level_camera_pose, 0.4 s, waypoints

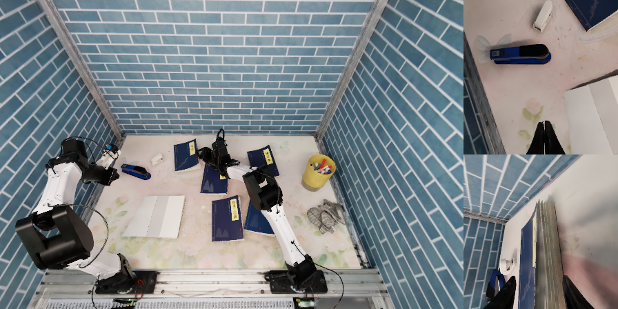R -148 836 697, -68 39 62, 56 82 9, 50. L -458 715 477, 17 87 46, 94 0 -33, 0. Camera 887, 1 77 64, 100 -1 0
R463709424432539562556582509050 L385679369517587546594500467000

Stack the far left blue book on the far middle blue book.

R463711425432537563554583510050
